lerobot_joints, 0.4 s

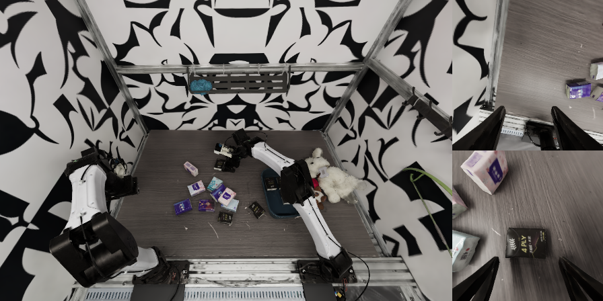R joints 32 150 132 -44 -26 -40, 481 68 33, 13 59 -80, 98 -22 0, 86. L joints 33 86 76 -72 3 19, 244 453 161, 14 2 -99, 25 -97 1, 67. Camera -54 65 801, 63 0 -78, 0 -100 0
{"right_j1.pos": 31.7, "right_j2.pos": 150.2, "right_j3.pos": 132.0, "right_j4.pos": -44.5, "right_j5.pos": -26.1, "right_j6.pos": -40.2, "right_grip.pos": 99, "left_j1.pos": 32.9, "left_j2.pos": 85.6, "left_j3.pos": 75.9, "left_j4.pos": -72.2, "left_j5.pos": 3.4, "left_j6.pos": 18.9, "left_grip.pos": 77}

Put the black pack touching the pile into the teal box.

{"right_j1.pos": 32.9, "right_j2.pos": 154.2, "right_j3.pos": 134.6, "right_j4.pos": -42.0, "right_j5.pos": -25.2, "right_j6.pos": -38.8, "right_grip.pos": 91, "left_j1.pos": 32.9, "left_j2.pos": 85.6, "left_j3.pos": 75.9, "left_j4.pos": -72.2, "left_j5.pos": 3.4, "left_j6.pos": 18.9, "left_grip.pos": 78}
